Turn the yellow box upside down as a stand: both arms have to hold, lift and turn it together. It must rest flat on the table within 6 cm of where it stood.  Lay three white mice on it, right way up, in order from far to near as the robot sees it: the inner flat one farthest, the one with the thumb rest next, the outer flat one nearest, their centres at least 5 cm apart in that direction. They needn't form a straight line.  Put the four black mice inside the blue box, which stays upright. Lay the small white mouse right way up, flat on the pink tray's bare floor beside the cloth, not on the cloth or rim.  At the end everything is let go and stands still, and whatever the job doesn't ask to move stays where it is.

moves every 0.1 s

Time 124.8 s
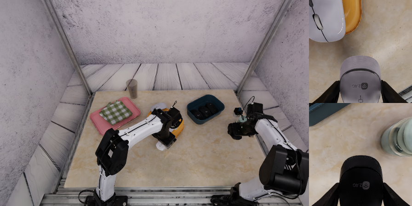C549 R609697368497593536600502505061 L508699353510599507574498432061

R482502535499494499490 L462485521505479497490
R481503534498493499490 L462486521505479497490
R479503533498493499490 L463486521505479497490
R478504532497492499490 L462487521505478497490
R478505531497492499490 L462487522505478498490
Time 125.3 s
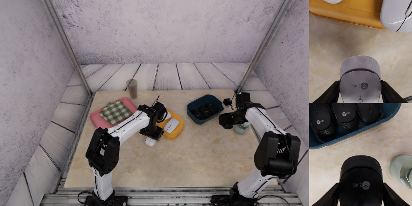C549 R600695383492593537599501517061 L492699360507599509589498455061

R478506531497492499490 L462488521505478498490
R478506530497491499490 L462488522505478498490
R478507531496490499490 L461489521505477498490
R478507531496489499490 L461489522505477499490
R478509531496488499490 L461490521506478499490
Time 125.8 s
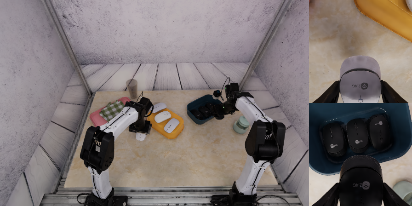C549 R592694399489592537596500529061 L476700369504599511598498482061

R476512528496488499490 L462490522506478499490
R474516527495487499490 L461492522505478500490
R473519526495487500490 L461493523505478500490
R473524524495487500490 L462494524505479500490
R473529521495487500490 L462496526504479500490
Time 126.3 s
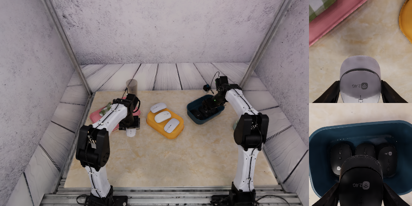C549 R582696414484592535590499544061 L460701375500599513600498509061

R478536515495490500490 L463497528504480500490
R483542510495492500490 L462497528505480501490
R490540504495495500490 L461497526505481501490
R495535504498497500490 L461497525505481501490
R497524504 L460498524505481501490
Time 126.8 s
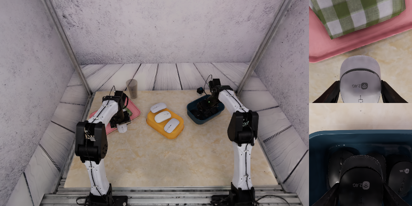C549 R578706417482593531586500550061 L445704383497599513594498533061

R497518502 L459499523504481501490
R497515500 L458500521504481501490
R497516498 L458500520504481502490
R497516497497499500490 L458501517504482502490
R497515497497499500490 L458502516504482502490
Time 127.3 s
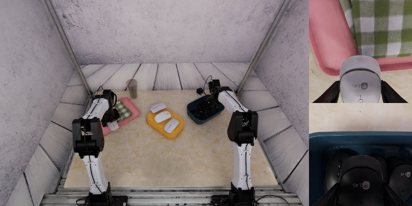C549 R578708418482593532586499551061 L429708388494599512584498554061

R498511498497500500514 L457505515504482502490
R498508498498500500509 L457507514504482502490
R499503498499500500508 L464513512504486503490
L472518511505489503490
R501494498 L484518510505493503490
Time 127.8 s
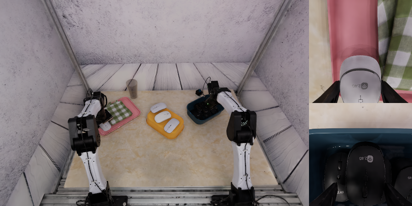C549 R577711418482594530586500551070 L415714391491599512573498569061

R501486498 L492518507503496502490
R502473496 L495511505502497502490
R503459495 L495504505502498502490
R504452488499500499508 L496500503502498502490
R505451479497500498508 L496500502
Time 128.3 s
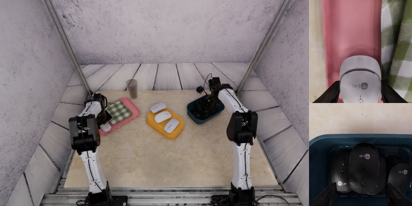C549 R577703417482594529586501551075 L415718392491599514572497570061

R506461463493500495510 L496500501
R507464454492500493505 L496500500
R508467449492500491506 L497500500
R509473451492500490500 L497500499
R510480462494500491500 L498500499
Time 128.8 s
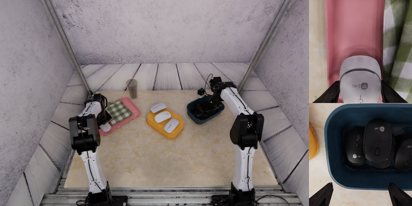C549 R577696402486597518585502552085 L414718392489598514571498570061

R511484468494500491500
R511485471495500492500
R510484472496500492500
R509482474498500493500
R508480479499500494500
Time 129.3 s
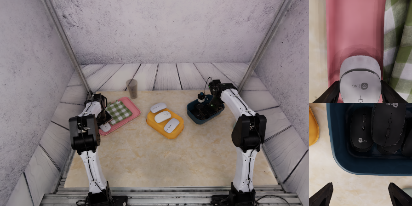C549 R578696394492599511585501553085 L414718392489598514571498571061

R508481482499500494500
R508483484499500494500
R508484483499500495500
R508484482499500495500
R508482484500501495500
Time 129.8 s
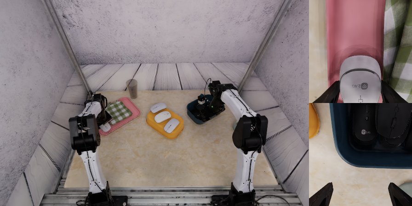C549 R579696391494600508585500553085 L414718392489598514571498571061

R507482487501501496500
R506483490501501496500
R506485491501501496500
R507485492501501497500
R507485492501501497500
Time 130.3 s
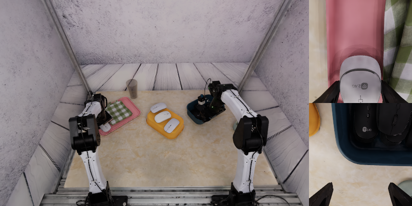C549 R579695389495600508584500554085 L414718392489598514571498571061

R507485493501501497500
R506486494501501497500
R505491496
R503496498
hold
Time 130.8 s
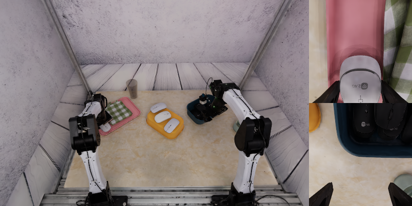C549 R580692387498600508584497553085 L414718392489598514571498571061

hold
hold
R499500502
R499500502
R499500502
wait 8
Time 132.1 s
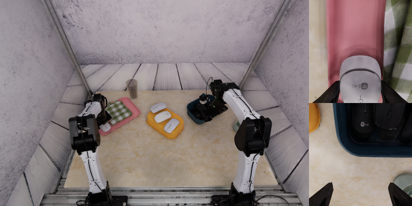C549 R580691388498600509585497553085 L414718392489598514571498571061

L500500501500500500514
L500500501500500500509
L500500501500500500508
L502499502
L503493503
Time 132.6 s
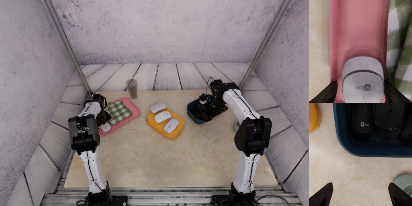C549 R580691388498600509585497553085 L413719392489598514570498571070

L503487503
L502475503
L502464504
L503455500501501500507
L504452494501501499507
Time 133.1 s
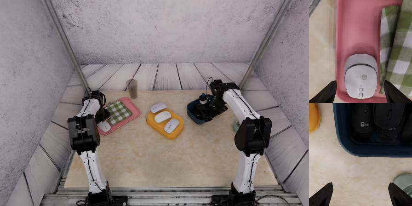C549 R580691388498600509585497553085 L413712393489599513570498571075

L506453482499500498510
L509455475498500496506
L511461469497500494507
L511468468497500494500
L509476473497499494500
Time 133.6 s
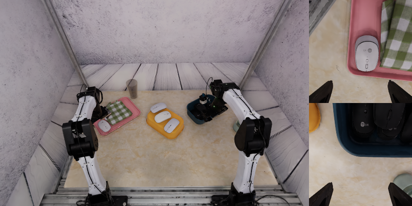C549 R580691388498600509585497553085 L415698384492599511570497572085

L509483474497499495500
L509487477497500495500
L508489478497500495500
L507487482498500496500
L506487485499500497500
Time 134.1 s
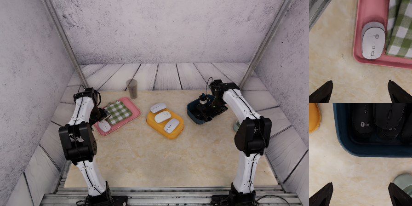C549 R580691388498600509585497553085 L417695377497600508569497573085

L506490489
L506491489499500497500
L505491489499500497500
L505490488499500497500
L505489487
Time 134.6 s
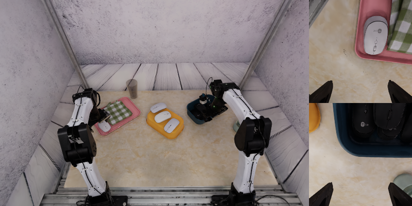C549 R580691388498600509585497553085 L417694375498600506568497573085

L505490490
L505491492
L504493495
L504494495
L503494496
L503494496
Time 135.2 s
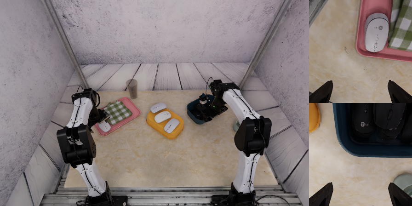C549 R580692388498600509585497553085 L418693373499600506568496573085

L503494496
L502495498
L501498499
hold
hold
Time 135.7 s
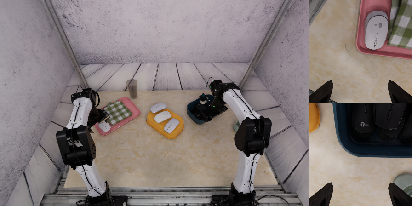C549 R580692388498600509585497553085 L418691372500600506568496573085

hold
hold
hold
hold
hold
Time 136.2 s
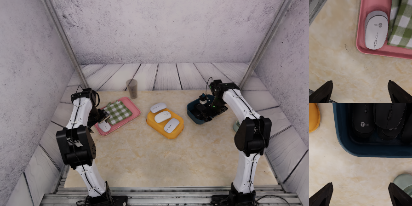C549 R580692388498600509585497553085 L418691372500600506568496573085

hold
hold
hold
hold
hold
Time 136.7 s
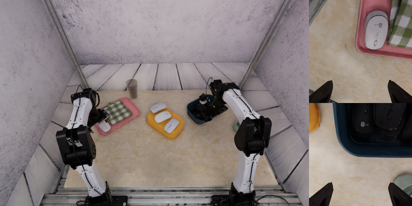C549 R580692388498600509585497553085 L418691372500600506568496573085

done
